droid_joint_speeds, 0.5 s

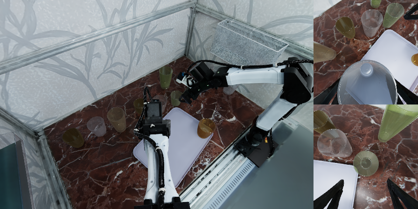R joints 18 92 61 -24 -1 -2, 388 -181 115, 53 19 -83, 34 -94 0, 94. L joints -34 86 62 -31 2 4, 317 83 146, 44 -34 -83, -63 -78 -1, 82. Camera 46 284 759, 47 -37 -80, -61 -79 0

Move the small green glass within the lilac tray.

[0.00, -0.01, 0.00, 0.00, 0.00, 0.00, 0.00, 0.00, 0.00, 0.00, 0.00, 0.00, 0.00, 0.19]
